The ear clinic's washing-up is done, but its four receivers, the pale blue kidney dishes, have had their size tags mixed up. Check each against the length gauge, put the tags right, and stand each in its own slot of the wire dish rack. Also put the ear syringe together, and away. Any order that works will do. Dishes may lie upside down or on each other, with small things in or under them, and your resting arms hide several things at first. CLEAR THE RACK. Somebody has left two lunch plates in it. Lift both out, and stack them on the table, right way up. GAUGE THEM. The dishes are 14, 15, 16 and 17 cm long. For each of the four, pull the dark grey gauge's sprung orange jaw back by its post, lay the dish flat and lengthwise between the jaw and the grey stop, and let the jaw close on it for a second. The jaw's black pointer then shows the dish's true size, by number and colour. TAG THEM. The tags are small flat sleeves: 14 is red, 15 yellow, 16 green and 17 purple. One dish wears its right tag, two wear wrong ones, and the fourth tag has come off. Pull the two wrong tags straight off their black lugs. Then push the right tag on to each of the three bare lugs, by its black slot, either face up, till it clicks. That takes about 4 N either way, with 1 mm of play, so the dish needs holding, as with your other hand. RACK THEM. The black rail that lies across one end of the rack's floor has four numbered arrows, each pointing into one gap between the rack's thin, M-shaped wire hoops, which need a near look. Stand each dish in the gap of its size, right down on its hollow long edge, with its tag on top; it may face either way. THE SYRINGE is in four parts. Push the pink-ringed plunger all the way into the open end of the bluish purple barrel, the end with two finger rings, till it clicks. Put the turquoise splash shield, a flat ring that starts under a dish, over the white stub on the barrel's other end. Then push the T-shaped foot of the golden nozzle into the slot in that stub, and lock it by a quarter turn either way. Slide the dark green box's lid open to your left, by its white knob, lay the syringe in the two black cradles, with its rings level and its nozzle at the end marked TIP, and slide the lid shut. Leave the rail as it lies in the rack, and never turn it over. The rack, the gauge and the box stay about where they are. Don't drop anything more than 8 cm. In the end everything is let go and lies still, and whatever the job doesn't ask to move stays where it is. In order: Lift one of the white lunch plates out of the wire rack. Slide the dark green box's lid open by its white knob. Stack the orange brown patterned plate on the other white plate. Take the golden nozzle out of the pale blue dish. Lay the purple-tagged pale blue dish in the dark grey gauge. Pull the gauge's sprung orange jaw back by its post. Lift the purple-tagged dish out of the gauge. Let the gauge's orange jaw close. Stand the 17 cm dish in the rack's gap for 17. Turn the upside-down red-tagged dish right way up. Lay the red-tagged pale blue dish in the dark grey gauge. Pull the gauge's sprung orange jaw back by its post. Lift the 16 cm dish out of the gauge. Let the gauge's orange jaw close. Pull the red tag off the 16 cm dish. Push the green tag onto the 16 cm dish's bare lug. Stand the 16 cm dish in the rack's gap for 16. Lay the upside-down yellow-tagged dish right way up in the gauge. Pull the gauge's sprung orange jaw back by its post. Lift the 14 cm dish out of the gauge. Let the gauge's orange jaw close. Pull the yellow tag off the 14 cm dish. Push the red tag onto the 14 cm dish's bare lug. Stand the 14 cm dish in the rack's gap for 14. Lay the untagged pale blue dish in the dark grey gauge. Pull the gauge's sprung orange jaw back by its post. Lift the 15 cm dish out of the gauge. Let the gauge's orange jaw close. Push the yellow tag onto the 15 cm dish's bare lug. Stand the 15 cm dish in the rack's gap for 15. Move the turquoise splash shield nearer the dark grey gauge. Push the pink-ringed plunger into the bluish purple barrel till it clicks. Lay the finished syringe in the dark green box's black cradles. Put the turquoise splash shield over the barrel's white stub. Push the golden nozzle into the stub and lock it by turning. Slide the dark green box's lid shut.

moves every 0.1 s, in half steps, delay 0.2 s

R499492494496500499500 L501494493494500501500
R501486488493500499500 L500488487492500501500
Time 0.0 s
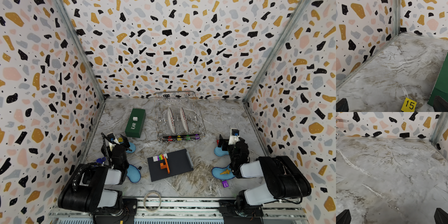C550 R597696371508527596599488495094 L421690356451520585587503549093

R501460473486500499500 L499466469480500502500
R502446461478500498500 L500456454469500504500
R494434442460498502500 L528452438440516499500
R488440427441498505500 L555470423411530494500
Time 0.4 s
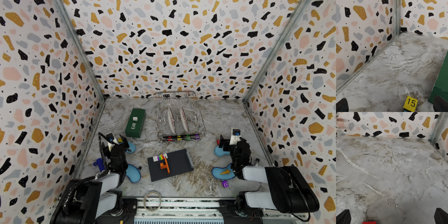C550 R598692369508529595599488496094 L421685353451521585587504549093

R471452397409496513500 L585476414385544484500
R455466366382494518500 L610466401372556476500
R447448347370498518500 L625426395373558467500
R443416332367502515500 L633390393375558461500
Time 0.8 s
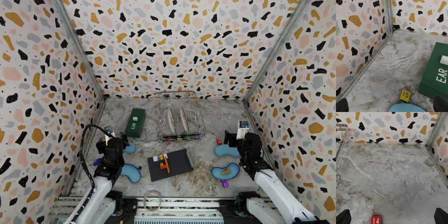C550 R596672363506540591599490498094 L427670349461538584592510538093

R444382337377506508500 L629384393377548463500
R449366344385510502500 L619392392379540467500
R452380399420506501500 L590416436416528478500
R457398454456502501500 L562436479455518486500
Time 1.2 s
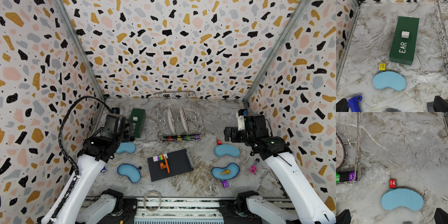C550 R585656352498574567600498506094 L446648345490574567600506508093

R482454468473504499500 L524478476475506493500
R504502465480504497500 L505494474487502497500
R511516466482504496500 L500504474490500500500
R507508478490502497500 L499504482493500499500
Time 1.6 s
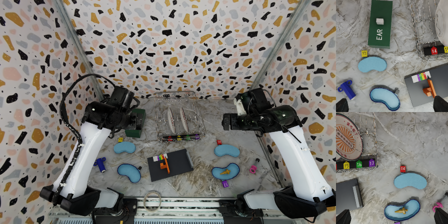C550 R577638349495584554600502507094 L456637346503587549600499496093

R505504484494502498500 L500500487
R503502487 L499500489
R502500491 L499498492
R502498494 L501496496
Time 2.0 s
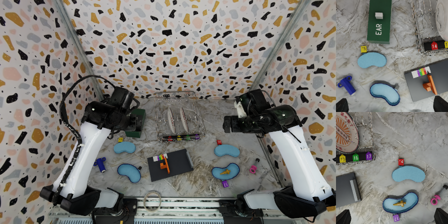C550 R578640346497587548600501506094 L456637343503589546600499496093

R502496497 L500494497
R501496498 L501496498
R500494500
R502494501
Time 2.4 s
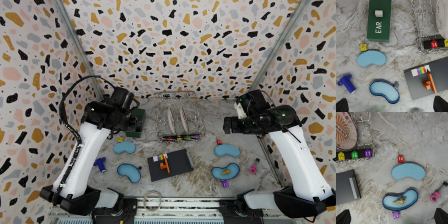C550 R578641344497588547600500505094 L456637342503589545600499496093

R502496501
hold
hold
hold
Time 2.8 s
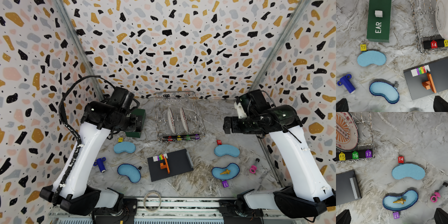C550 R578640344497588547600500505094 L457637342503589545600498496093

R487506513508496503500 L498508516503502500500
R473512525514492505500 L497516530506504499500
R434530555532482515486 L494540574512508497487
R399540584547472521486 L488558613520512498487
R369544606562464528480 L481574648527514498482
R349532623574458535487 L481576671534518499489
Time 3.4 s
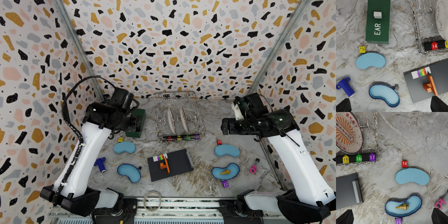C550 R574644347493585553599502510084 L456641346504589546600498495084

R341526623580454537480 L480584679534520499483
R341520617580454537487 L477588680533518500488
R350512601577456535483 L475584663530516501484
R359508590573458534489 L473580649527514501490
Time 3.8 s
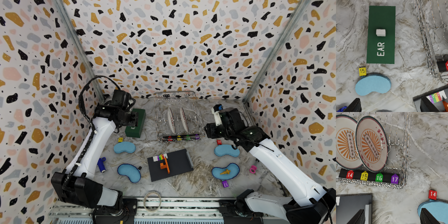C550 R554660360473569567595507530058 L451658366506586551600498491062

R401536560542468520490 L475568600514508501492
R439560529517478508500 L476562560503502502500
R467532513509486505500 L485538529
R478510506508490503500 L489520517
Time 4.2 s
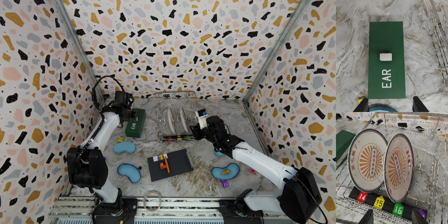C550 R537672371456551574588508547042 L447672384508583555599499488047

R484498505509492505500 L490514513
R485498503506492505500 L490514513
R486502502505494504500 L491514511
R489504501503494502500 L490514510
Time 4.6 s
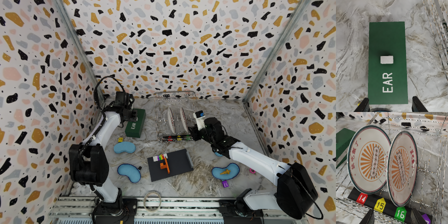C550 R535674372454550573587507549041 L446674385507583555599499488046

R492506501 L491514508
R494508501 L495512506
R497504500 L499506504
hold
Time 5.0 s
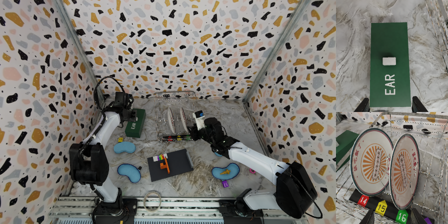C550 R534674373452548573586507551041 L445676386507583555599500488046

hold
hold
hold
R495506509 L501508508
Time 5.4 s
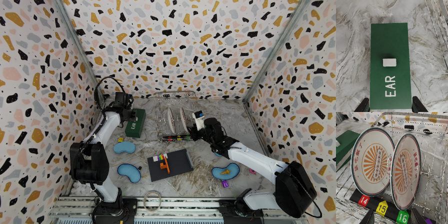C550 R534674373452548573585507552041 L445676387507583555599500487046

R489510517500500497500 L501518518
R478518538502500494500 L501538544503500500504
R467516553505500494500 L501554567507500498500
R462502559510500497500 L503560578508500499506
R466488557512500501500 L503560578511500499500
R474482546510502503500 L502548562511500499500
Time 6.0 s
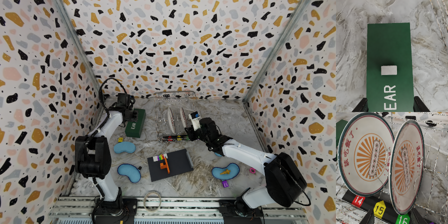C550 R531683377453553571585506552041 L446685392508584554599499487050

R479484540508502503500 L502536547513500500500
R488480529508504503500 L500530526508500499500
R491478521508504503500 L498534509502500501500
R495474516508504503500 L500526503
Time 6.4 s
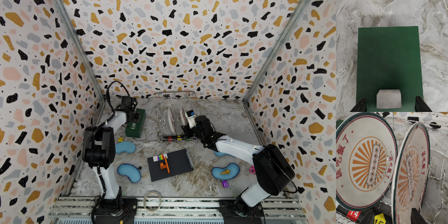C550 R527685382453552571585505553041 L446696400508583555599499487053

R496474515508502503500 L499514502
R497476513506502502500 L498504503
R497476513506502502500 L499500504
R499480512
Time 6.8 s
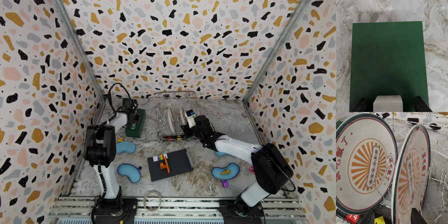C550 R527685383453552571585505553041 L446700400508583555599499487053

R498486509
R500496503500502500460 L497502500500500500485
R502500501500502500460 L494502501500500500485
R500502500498500499483 L484502501500500500485
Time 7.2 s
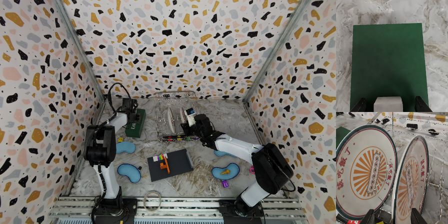C550 R526682384452549573585504553030 L446699400508583555599499487050

L474502500500500500493
L458502502498502499500
L442502503
L428502505499504502500
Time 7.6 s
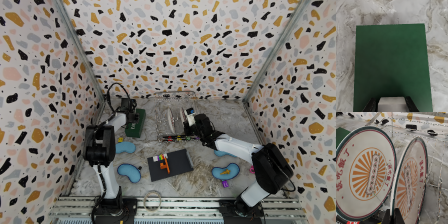C550 R526682384453549573585504552005 L444699401509583555599499486032

L421500507
R498492496 L424496510
R496480495496500499497 L427494509
R493460492494502498497 L441494507499500502500
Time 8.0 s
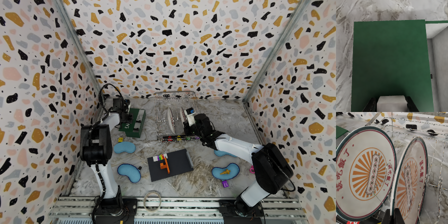C550 R526682384453549573585504552005 L433700401509583555599498486032

R491440488495502496497 L451492508499498502500
R489422489497502498497 L472494506
R487406490 L486494505
R485388493508498499497 L493492502
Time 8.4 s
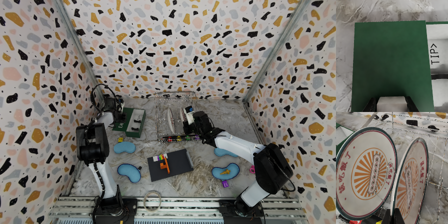C550 R525680384455555570586505551004 L424701402508582556599499487032

R482370496514496501497 L496492502
R479352501522496502497 L494492501
R475340506528496504497 L496494502
R476342512531496506497 L496494502
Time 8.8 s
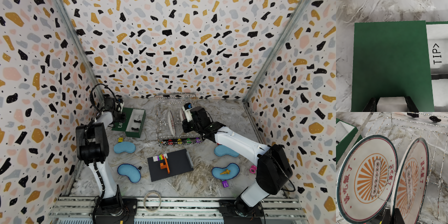C550 R524675381458563565587508549004 L423701402508583556599499486032

R479350514532496507497 L496494502
R508398516528496496497 L496494502500498500525
R533446513523496483497 L496494502500498500525
R575482515526490454497 L499496502500500500514
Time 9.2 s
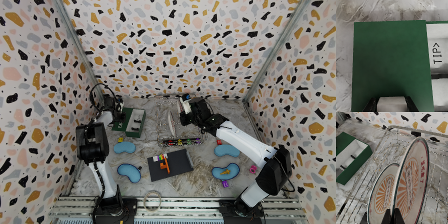C550 R519657382454557568585505552004 L423700402508583555599499487038

R606492519532484433497 L504502498
R639494527535482419497 L507504498
R654498523539480411497 L507504498
R651494521539480414497 L506502499
